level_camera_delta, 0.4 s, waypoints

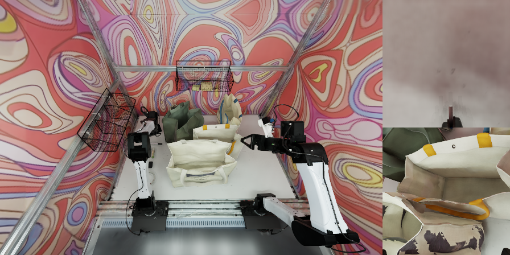R 275 545 359, -54 62 57, 83 50 25, 92. L -299 855 648, -21 91 36, 90 3 44, 2. Camera 893, -1 77 63, 100 1 0

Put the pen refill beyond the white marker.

R500500500 L508522514502505498498
